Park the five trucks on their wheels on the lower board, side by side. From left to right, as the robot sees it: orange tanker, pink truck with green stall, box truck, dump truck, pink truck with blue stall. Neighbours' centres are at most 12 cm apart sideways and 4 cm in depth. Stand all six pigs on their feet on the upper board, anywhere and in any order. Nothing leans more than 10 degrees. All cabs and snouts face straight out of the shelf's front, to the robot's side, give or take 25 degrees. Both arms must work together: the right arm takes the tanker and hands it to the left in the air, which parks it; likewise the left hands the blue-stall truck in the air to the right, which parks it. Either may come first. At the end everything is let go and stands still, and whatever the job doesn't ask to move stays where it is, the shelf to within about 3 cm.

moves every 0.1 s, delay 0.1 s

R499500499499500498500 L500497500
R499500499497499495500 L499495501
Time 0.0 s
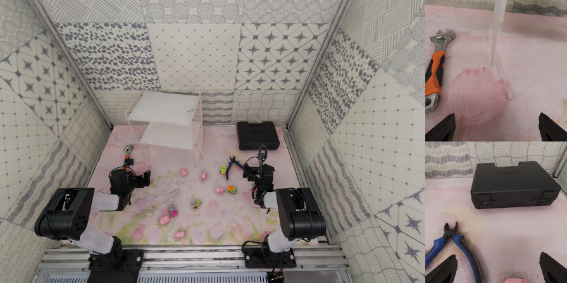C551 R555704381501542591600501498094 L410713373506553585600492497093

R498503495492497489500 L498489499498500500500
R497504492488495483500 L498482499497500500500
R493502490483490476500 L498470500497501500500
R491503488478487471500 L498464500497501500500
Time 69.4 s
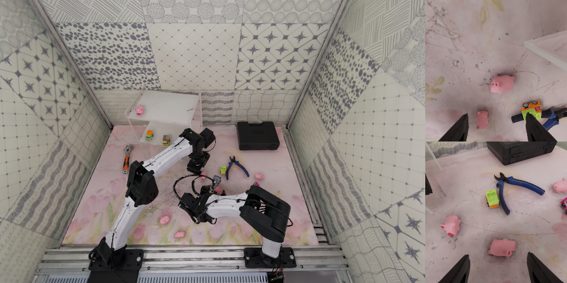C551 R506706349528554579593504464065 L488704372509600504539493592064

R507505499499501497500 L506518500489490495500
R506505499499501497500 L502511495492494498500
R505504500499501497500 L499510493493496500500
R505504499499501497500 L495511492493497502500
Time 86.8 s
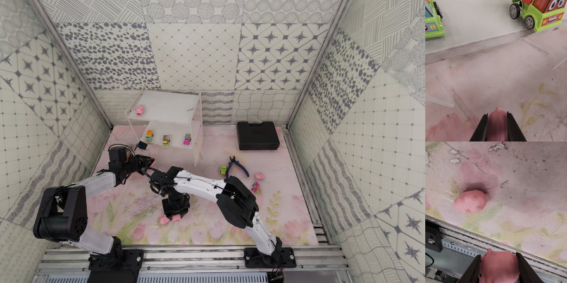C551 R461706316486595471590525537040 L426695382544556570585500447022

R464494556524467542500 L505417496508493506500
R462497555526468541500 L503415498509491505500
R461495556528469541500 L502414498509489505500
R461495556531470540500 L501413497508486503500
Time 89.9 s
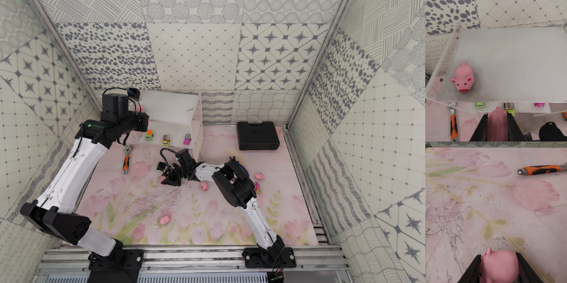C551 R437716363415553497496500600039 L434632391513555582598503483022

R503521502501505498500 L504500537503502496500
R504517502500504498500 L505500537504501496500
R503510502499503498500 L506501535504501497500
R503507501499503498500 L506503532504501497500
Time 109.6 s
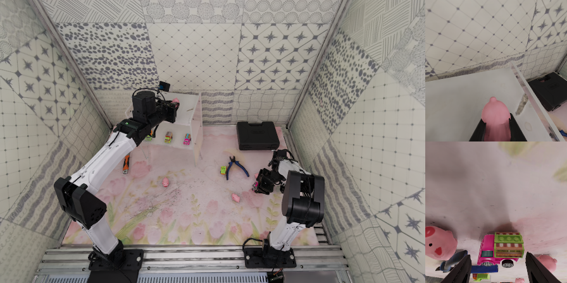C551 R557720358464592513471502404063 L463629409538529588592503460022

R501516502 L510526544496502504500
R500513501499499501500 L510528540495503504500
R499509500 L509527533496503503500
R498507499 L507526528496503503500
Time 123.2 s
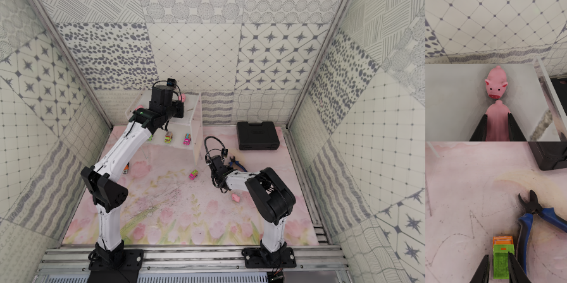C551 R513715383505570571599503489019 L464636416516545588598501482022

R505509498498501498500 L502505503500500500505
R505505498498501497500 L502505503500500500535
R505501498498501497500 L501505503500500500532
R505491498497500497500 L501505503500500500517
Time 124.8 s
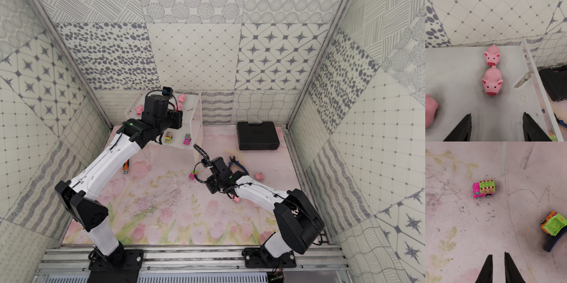C551 R497703355463583542574499567015 L462634395516546587598503480058

R473513451502444511500 L496527450501504497500
R477512448503447512500 L498536458502507497500
R479510447503450514500 L501539463504510496500
R483506453503458514500 L506542474506513495494
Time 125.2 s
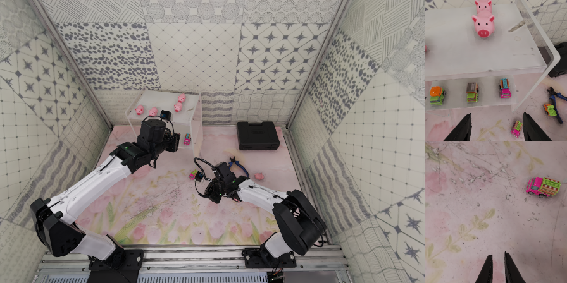C551 R492708342442580518534503594015 L460650379520552583597504474058

R487503460502466513500 L511544482508516495494
R491501471501476510500 L519543492510518494493
R494501479499484508500 L523542499511520493500
R496501484498489506500 L524539503513520492500
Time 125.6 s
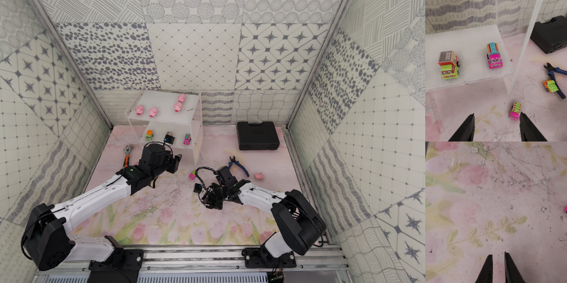C551 R489709333433574503506501600015 L461674371532553579592504460050

R498503487497493504500 L526542505513521492500
R499504487496494503500 L524545501511521492500
R499504488496495503500 L522543498511521491500
R499504488496496503500 L518533494511519490500
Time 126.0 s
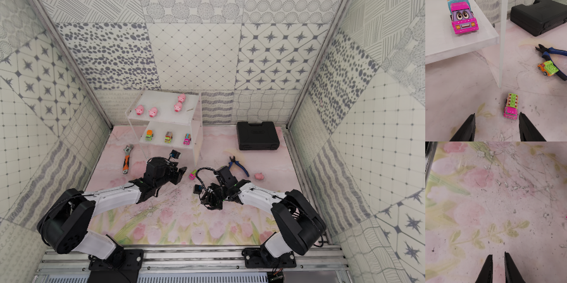C551 R488708332431572501501499600015 L465697370547551572583502445049

R500504490496497502500 L516527492510517490500
R500503494497498501500 L514513492510514490500
R499501497 L512504493509512491500
L509493496508508493500
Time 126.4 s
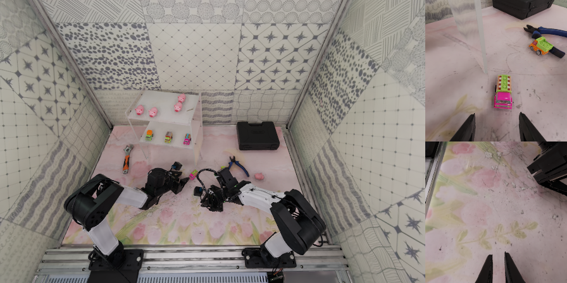C551 R488709329429571497498503600015 L467713367559547565575499434049

L507489498507506495500
L506488500505504496500
L504493499503502497500
L502497498
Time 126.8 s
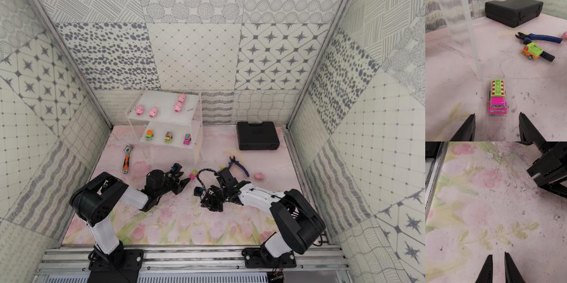C551 R488709329429571496498503600015 L469712367564541565571499430049

L501498498
L501499498
L501499498
hold
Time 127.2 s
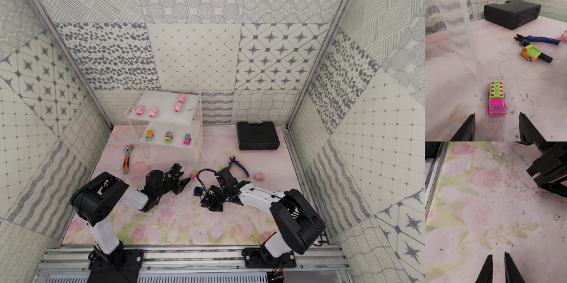C551 R488709329429571496498503600015 L469711366565539565571499429049

hold
hold
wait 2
R504500504500501498500 L507499507503500500500
R508499508501503497500 L514499514505499500500
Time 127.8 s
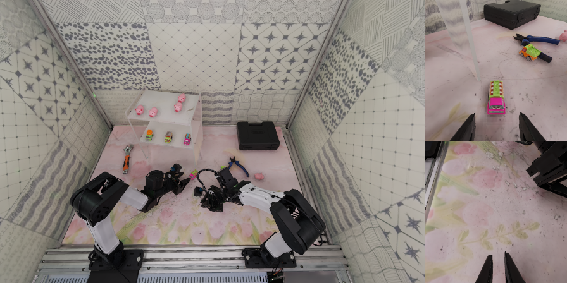C551 R489709329429571496498503600015 L469711366565539565571499429049

R519497517502505493500 L520509520506499499500
R528493527504508490500 L523517524507498499500
R544490534505510486500 L517520520505498500500
R557489535504511483500 L511518516503498500500
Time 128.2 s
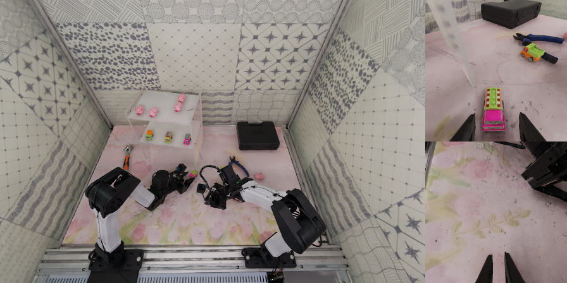C551 R494709334434575500504504600015 L475717370566538565570501429049

R569490533501509480500 L506507512502498500500
R575490531499507479500 L503502510
R575491532498502481517 L500500506
R575496532496499482517 L499502504500499501500
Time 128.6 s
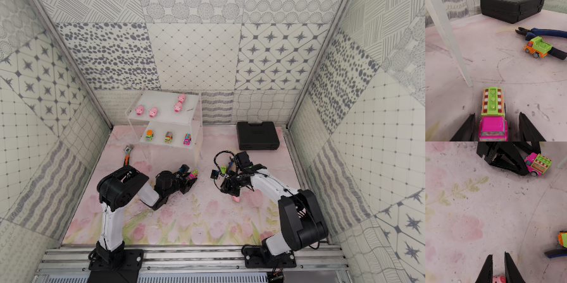C551 R514705349448584511519499598019 L476721372565538565570501429049

R574503533496496485528 L498504503
R573505533497494487519 L497505502
R571508529497492490511 L497505501498499501484
R569510526496491491500 L497506500498499501484
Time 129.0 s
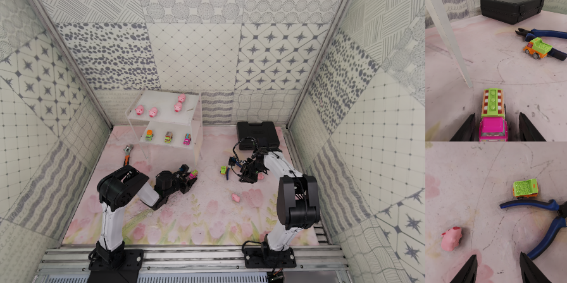C551 R538705364459591511523498597050 L476721372566538565570502429046

R560511518496492493500 L497506500498500501476
R551511510496492495500 L497506500498500501484
R534507500497493497500 L497506500498500501490
R523504497497494498500 L496506500498499502491
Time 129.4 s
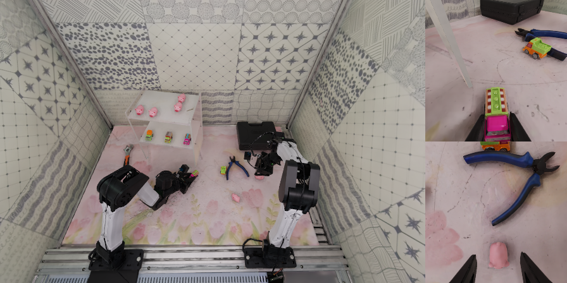C551 R557709374465593509520498598051 L476721372566538565570501428028

R511501495497495498500 L496504500498499502491
R506500495497496499500 L496501499497499502490
R503500495497497499500 L496495498496499503490
R503501494497498499500 L495489497495499503490
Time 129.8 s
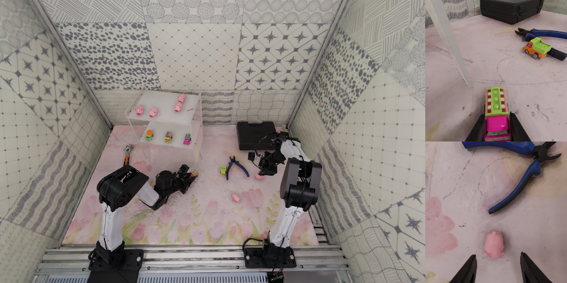C551 R561709374465593508516498599051 L476721372566538565570501428028

R503501495497499499500 L491478497495498503490
R503501496 L487467499496496503490
R502501496 L468456500497489501490
R502500497 L450451500498482500490
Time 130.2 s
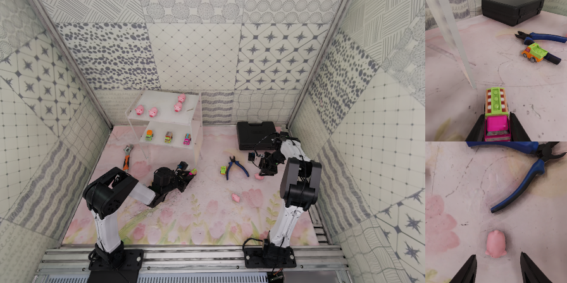C551 R561709373465594506515499599051 L474713371564541564571500429028

R501500498 L440445505500477497490
L440440511503475495490
L442436516505474494490
L441436517506474493490
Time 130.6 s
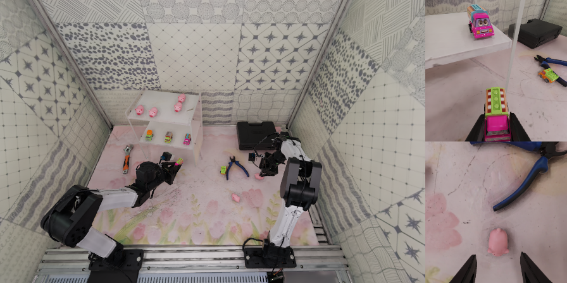C551 R562709373466594504515501599051 L458692373552534578584500445028

L440445520504473495490
L440449523503473497490
L451469524498477501490
L461487523494482505490
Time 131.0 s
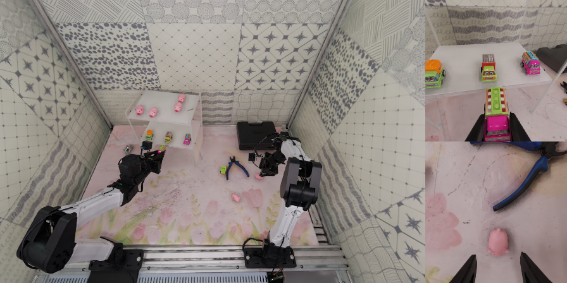C551 R562709373466594504515501599051 L440676380532527591595498468028

L476501517493488506490
L485508511493492505490
L491508506495495504490
L494500504498496503490
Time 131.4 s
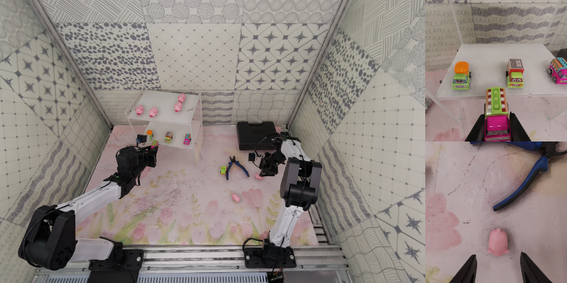C551 R562709373466594504515501599051 L433676384520534592598500478028

L495493505501497502490
L496489505502497501490
L496489505502498501490
L496489505502498501490
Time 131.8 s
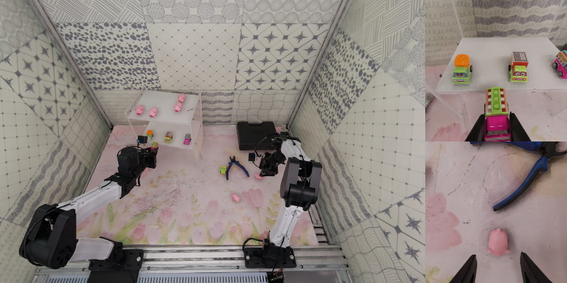C551 R562709373466594504515501599051 L433678384519537591598500480028

L497490504
L498495502
L499499501
hold
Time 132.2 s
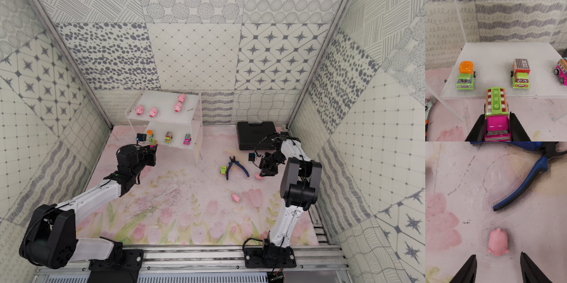C551 R562709373466594504515501599051 L432675385517535592598501481028

hold
hold
R499505501501501500500 L501498507
R499511501501502500500 L503497513502500499490
R498521503502503499500 L504497523
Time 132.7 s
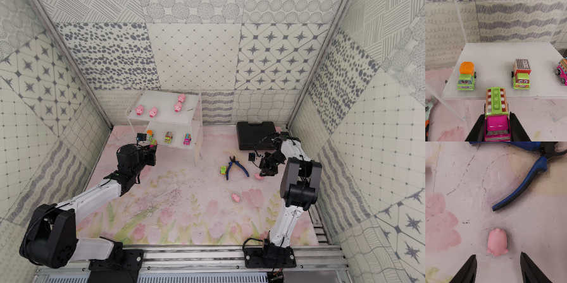C551 R562710373466594505515500599051 L432675386517535592598502481028

R497530502501504499500 L506498529
R496536502501503499500 L506497534504500499490
R497537502 L507497535505500499490
R496530499500501499500 L507501531504501498490
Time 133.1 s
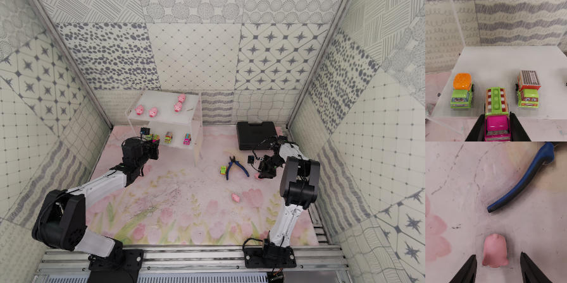C551 R562718374467594507518499598051 L433676395516536592598502482028

R495523497499500499500 L507504527504502498490
R495513496498500500500 L505504520503502498490
R495508494 L505503514503502498490
R496504493 L505500507503502499490
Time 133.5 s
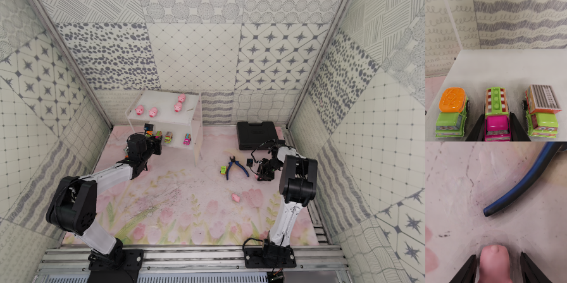C551 R561723374467594507519499598051 L434680403515536592599502483028

R497503494 L504499504502502499490
R498502494 L503499502
R498500495 L503500501
R499500495499500500484 L502500501501501499509
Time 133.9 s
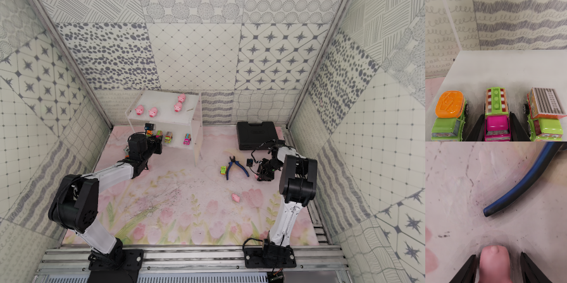C551 R561723374467594507519499598051 L434680404515535592598502483028

R499499495499500500484 L502501501
R499499496499500500475 L501501501501501499514
R499499496499500500484 L501502501501501499511
R498499496499500500491 L501502500500500500506
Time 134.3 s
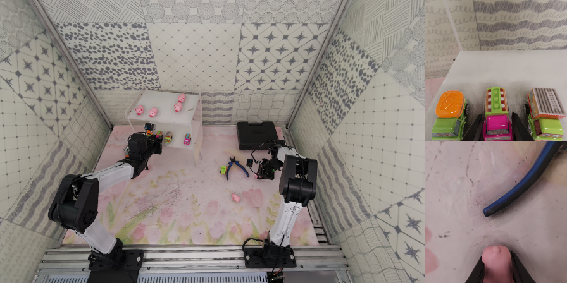C551 R561723374467594507519499598027 L434680404515535592599502483037

R498499496499499500494 L501502500
R498494496499499500494 L501503496
R498490496499500500494 L501504491
R499479495499500500505 L500503483
R499469496 L499503474499501500500
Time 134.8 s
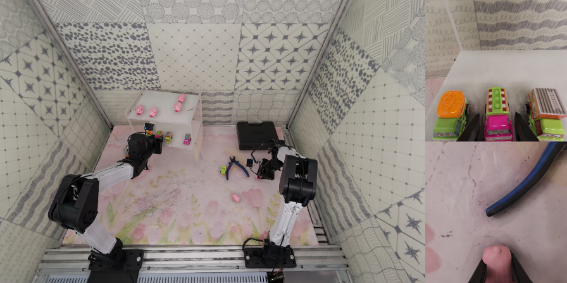C551 R561723373466594506519501598025 L434681404515536592599502483040

R494457492497502498500 L498497463499500500500
R488449488495504496500 L497492456
R472456477489514489500 L495494452499500500500
R456467468484523483500 L496499451
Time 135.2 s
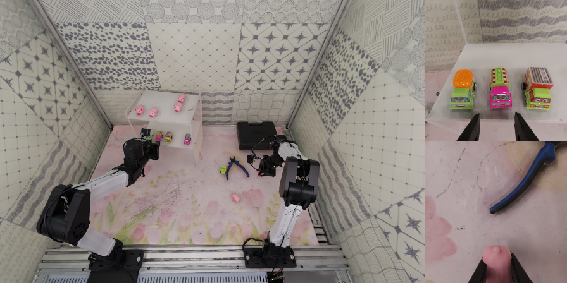C551 R560713373469595505521502598025 L431679394514536592599503484040

R442479469487527483500 L496501458
R439487475491529483500 L497503463
R440494482497530486500 L498503476498501499500
R439495489503530488500 L500505484
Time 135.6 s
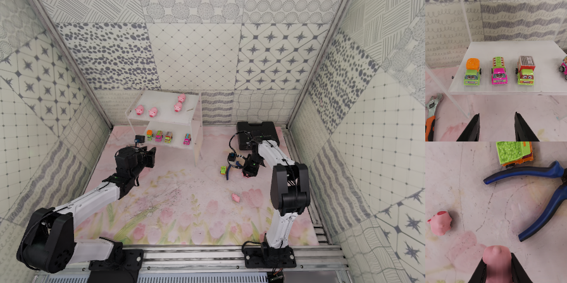C551 R539707365484599498537508592025 L430675383514535593599503484040

R436496491507531492500 L501507492499501499500
R433496493510531494500 L502508494
R432498494512532498500 L502506495
R430500495513533500500 L502504496
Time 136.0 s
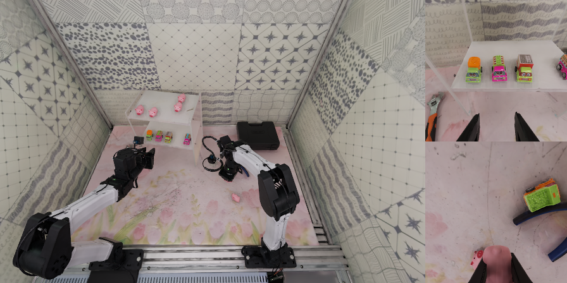C551 R516707360493600503556501583025 L429675381514535593599503484040

R427504502514536504500 L503504496
R424508508515538507500 L503504496
R430511517516540510500 L502504496
R436512524516540511500 L502504496
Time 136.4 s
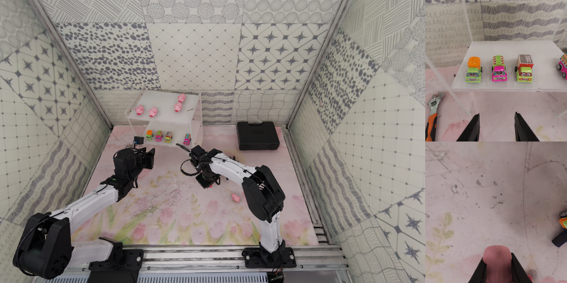C551 R492710356495599513576496564025 L429675381514535593599503484040

R453511530514536511500 L502504496
R465509533513531510500 L502504496
R480504527511522508500 L502504496
R487499521509515505500 L502502497
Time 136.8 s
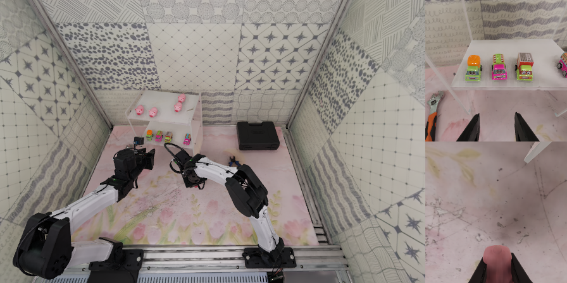C551 R478716361494597523593497538025 L429676381514535592599503484040

R491495514508509504500 L502499498
R492494512507505503500 L502497499
R493496509506503502500 L501498500
R494496508505502501500
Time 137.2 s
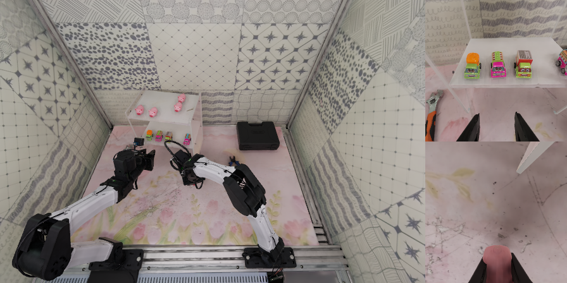C551 R477716364493596527596499529025 L429676380515536592598503483040

R495496507505501501500
R495496507505501501500
R495497506504501501500
R496498504503501500500
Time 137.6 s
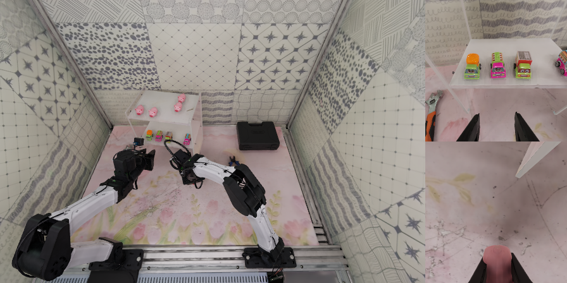C551 R476715365493595529596499528025 L430676380515535592598503483040

R498499503
hold
hold
hold
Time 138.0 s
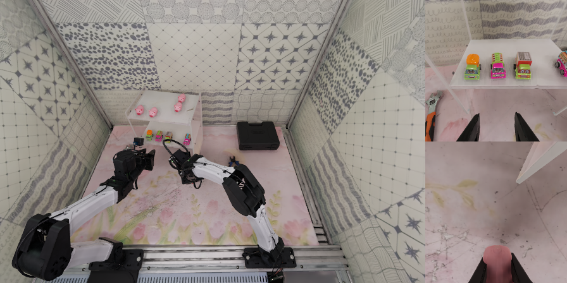C551 R475715366493595531596498528025 L430676380515535593599502483040

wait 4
R498506500500499502500
R496513500501499503500
R495520500501499504500
R496526498500498504500
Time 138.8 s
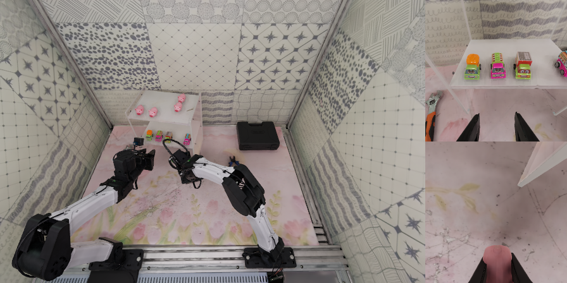C551 R474716367491594533596499527025 L430676380515535593599502483040

R498525496498498502500
R499520495497498501500
R500513495497499501500
R502509494497499500500
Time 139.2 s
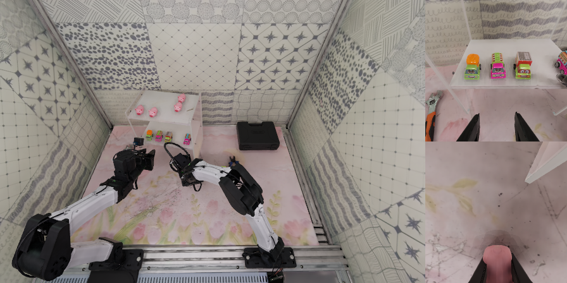C551 R474722367490594533596500528025 L430676380515535593599502483040

R502506494
R502505494
R502504495498499500514
R502503496
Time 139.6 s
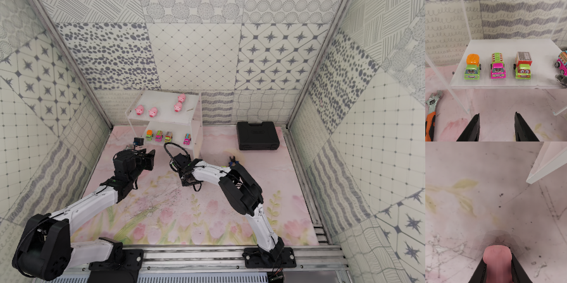C551 R474722367490594533596500528027 L430676380515535593599502483040

R502503496498499500519
R502502497499499500511
R502502497499499500506
R502502497
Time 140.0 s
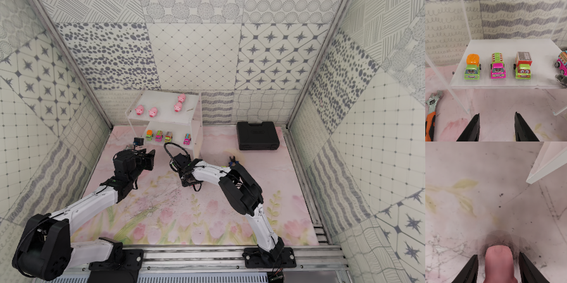C551 R474722367490594533596500528047 L430676380515535593599502483040

R502498497
R502494496
R503483495
R504472494 L501501500
R505458492498500499500 L505507499497498498500
R505444492 L509512497494496497500
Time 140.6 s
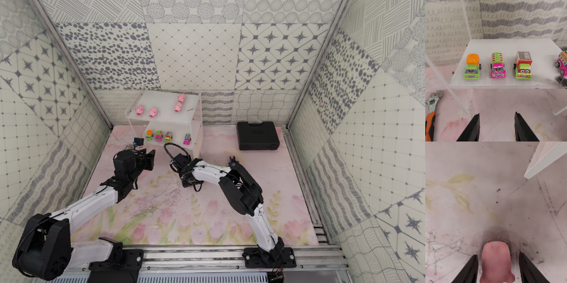C551 R475721366492595531596499528048 L430676380515535592599502483040

R517437489497492497500 L519523493489493495500
R531438485494485493500 L525531490485489494500
R548455481490472487500 L534537484482485494500
R560472480487462483500 L540537480481481494500
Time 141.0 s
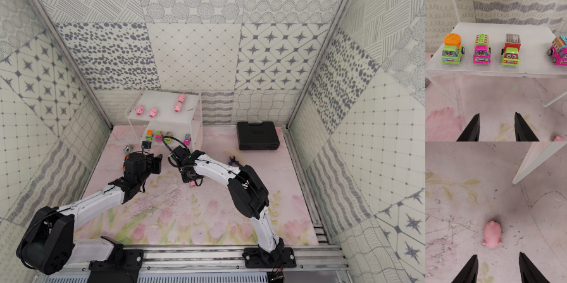C551 R478706364493595529594496535048 L439684377515545588599496485040

R569484485485457484511 L545532476484479496500
R569491488483454486511 L545530474486478498500
R562496501484453490514 L543531473491476501511
R553499512485453494508 L541532473495475504511
